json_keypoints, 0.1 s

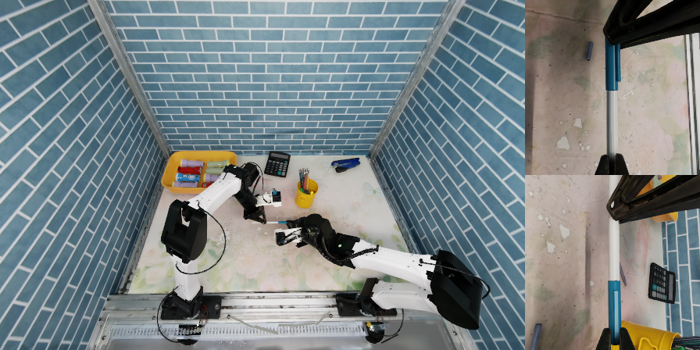R 254 -48 131, 67 51 -54, 63 0 78, 7. L 266 51 134, -29 -51 -81, -94 1 33, 6. Camera -126 64 883, 64 -1 -77, -2 -100 0
{"right": {"points": [174.0, -108.9, 195.6, 245.8, -47.7, 120.3, 262.7, -47.7, 141.3]}, "left": {"points": [300.6, 111.2, 231.6, 253.5, 50.7, 138.4, 278.0, 50.5, 129.7]}}

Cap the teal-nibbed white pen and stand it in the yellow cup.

{"right": {"points": [175.6, -109.0, 194.4, 250.3, -50.8, 120.1, 263.0, -50.8, 135.5]}, "left": {"points": [300.1, 113.1, 231.4, 256.4, 52.9, 136.7, 275.2, 53.1, 130.0]}}
